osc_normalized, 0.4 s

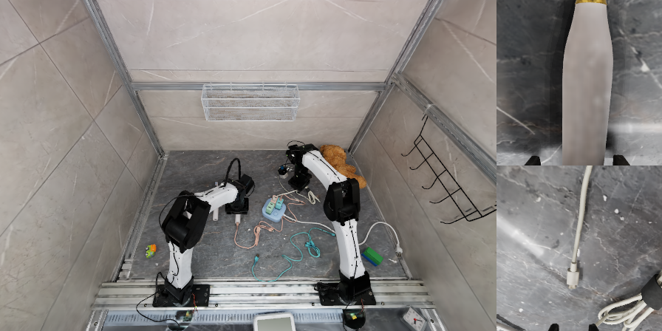R 414 -186 75, -9 -10 -99, 72 -70 0, 18. L 334 109 23, 15 2 -99, -1 -100 -2, 45. Camera -121 67 886, 65 -1 -76, -1 -100 1

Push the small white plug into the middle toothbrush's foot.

[0.000, 0.000, 0.000, 0.000, 0.000, 0.000, 0.64, -0.109, 0.398, 0.307, 0.001, -0.174, 0.049, -0.06]
